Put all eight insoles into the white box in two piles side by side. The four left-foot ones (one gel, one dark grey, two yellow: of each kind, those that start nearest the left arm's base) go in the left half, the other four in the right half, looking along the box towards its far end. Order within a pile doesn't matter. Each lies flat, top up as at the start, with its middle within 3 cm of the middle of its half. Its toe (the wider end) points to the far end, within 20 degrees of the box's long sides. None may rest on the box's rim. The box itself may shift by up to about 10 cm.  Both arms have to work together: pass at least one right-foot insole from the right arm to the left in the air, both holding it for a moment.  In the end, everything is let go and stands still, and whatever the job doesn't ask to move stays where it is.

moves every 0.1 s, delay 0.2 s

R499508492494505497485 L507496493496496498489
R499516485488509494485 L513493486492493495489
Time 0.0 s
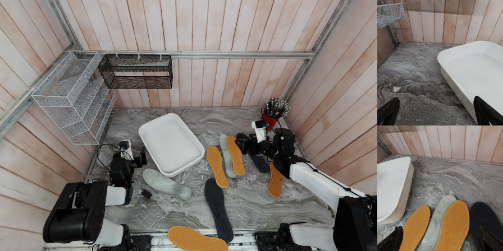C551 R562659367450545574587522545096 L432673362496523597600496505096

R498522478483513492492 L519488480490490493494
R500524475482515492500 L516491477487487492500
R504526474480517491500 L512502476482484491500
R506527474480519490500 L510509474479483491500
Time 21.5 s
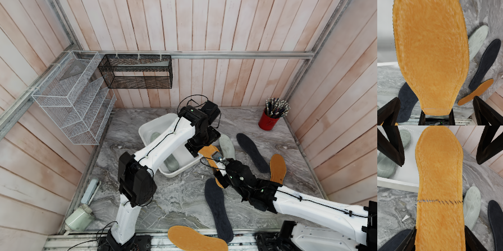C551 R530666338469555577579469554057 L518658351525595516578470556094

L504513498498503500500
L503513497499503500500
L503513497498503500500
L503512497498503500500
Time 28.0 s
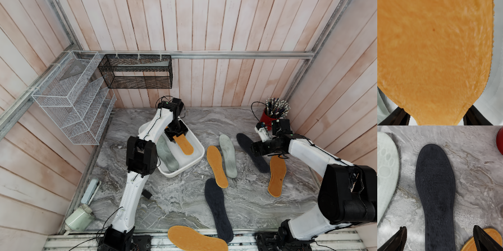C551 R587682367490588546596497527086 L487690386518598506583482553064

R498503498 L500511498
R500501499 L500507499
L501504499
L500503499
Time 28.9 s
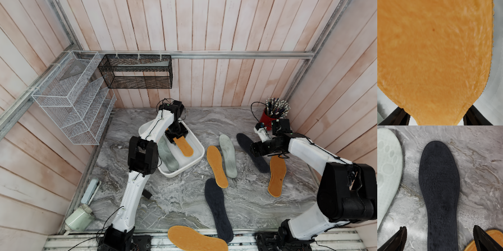C551 R586683366488589543596499529086 L487694385517599503583484553064

hold
hold
hold
hold
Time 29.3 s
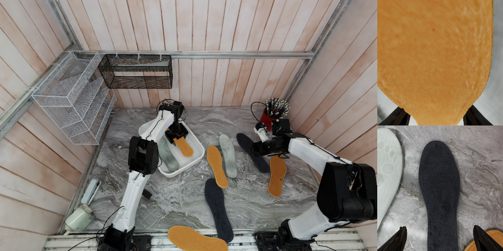C551 R586683366488589543596499529086 L487695385517599502583484553064

hold
L500499500500499500514
L500499501500499500512
L500499501500499500511
hold
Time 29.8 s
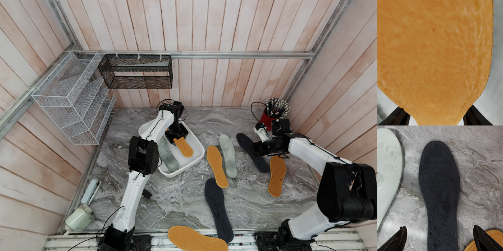C551 R586683366488589543596499529086 L487694385517599502583484553075

L499502499
L499502499
L498489498501500500500
L497476497502500500500
L495462492504500499500
L494448490507500498500
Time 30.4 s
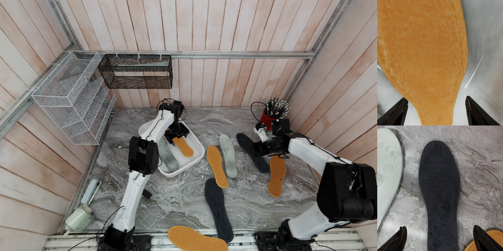C551 R586683366488589543596499529086 L487694385517599502583485553075

L494436489510500497500
L494430490513500496500
L493434489513500496500
L492442487511501497500
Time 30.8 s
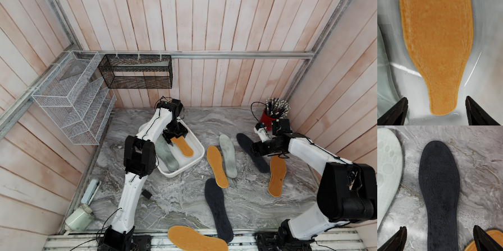C551 R586683366488589543596499529086 L485683380518598504583483553075

L489455480510502499500
L486464472508504501500
L483470467507505503500
L483473469509506504500
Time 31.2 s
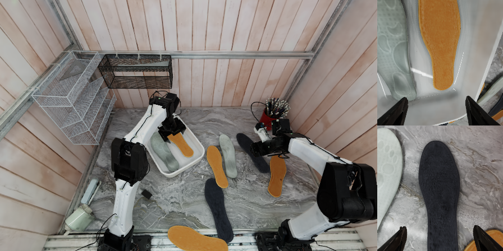C551 R586683366488589543596499529086 L482671371519598507583480551075

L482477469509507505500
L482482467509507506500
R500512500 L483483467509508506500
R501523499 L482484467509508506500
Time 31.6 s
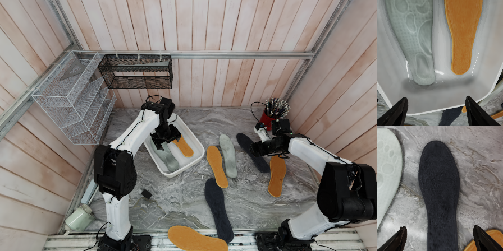C551 R586683366488589543596499529086 L476667358515599507587483547075

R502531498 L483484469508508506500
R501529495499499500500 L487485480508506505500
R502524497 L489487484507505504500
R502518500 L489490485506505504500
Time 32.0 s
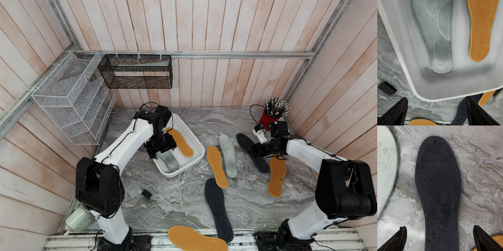C551 R587690366488590542596500529086 L471665347511599508590487541075

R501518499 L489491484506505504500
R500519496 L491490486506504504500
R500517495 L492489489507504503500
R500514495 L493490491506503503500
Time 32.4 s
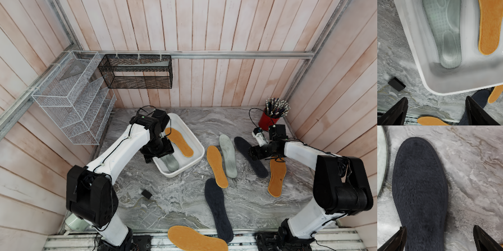C551 R587694367488589543596499529086 L469665342508599508592490538075

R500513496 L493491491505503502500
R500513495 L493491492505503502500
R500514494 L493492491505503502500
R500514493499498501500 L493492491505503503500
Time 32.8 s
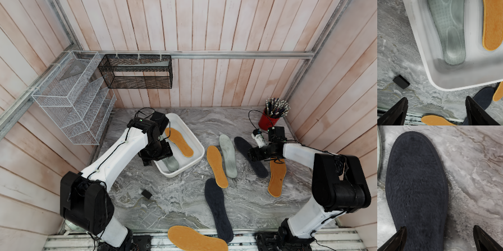C551 R588696367488589544596498529086 L468664339507599509592491537075

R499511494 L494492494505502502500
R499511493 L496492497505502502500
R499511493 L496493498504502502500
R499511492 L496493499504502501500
